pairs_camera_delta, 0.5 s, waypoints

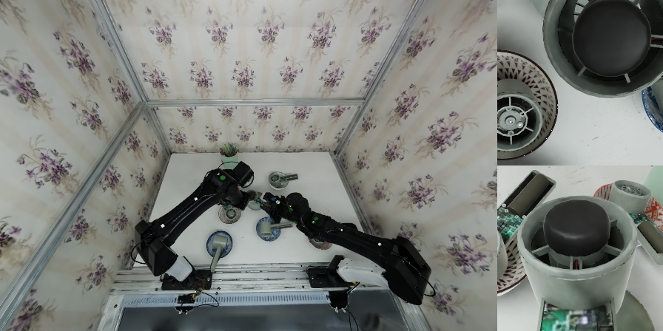R 72 169 794, -70 -15 70, 51 -78 35, 36. L -36 158 749, 17 45 88, 89 31 -33, 38. Camera 896, 1 -65 -76

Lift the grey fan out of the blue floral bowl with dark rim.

R: position x=+16 y=-2 z=+42 rotation rx=-9.6 ry=-1.7 rz=-5.7 grip=-36 | L: position x=-59 y=+71 z=-33 rotation rx=-3.1 ry=-10.3 rz=-4.8 grip=+40
